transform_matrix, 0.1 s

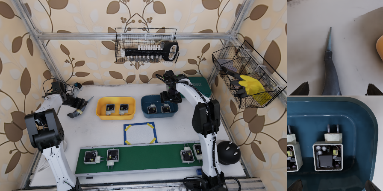R 473 -202 108, 19 -3 -98, -4 -100 2, 79. L 535 372 90, 53 -30 -80, -48 -88 2, 75. Camera -107 30 867, 65 -7 -76, -9 -100 2
right matrix: 0.981 -0.044 0.186 0.473 -0.040 -0.999 -0.028 -0.202 0.187 0.020 -0.982 0.108; gripper: 0.079
left matrix: 0.704 -0.477 0.526 0.535 -0.371 -0.879 -0.300 0.372 0.606 0.016 -0.796 0.090; gripper: 0.075

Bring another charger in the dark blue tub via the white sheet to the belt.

right matrix: 0.986 -0.027 0.164 0.468 -0.026 -1.000 -0.007 -0.195 0.164 0.003 -0.986 0.098; gripper: 0.080
left matrix: 0.703 -0.478 0.526 0.535 -0.370 -0.878 -0.302 0.372 0.607 0.017 -0.795 0.090
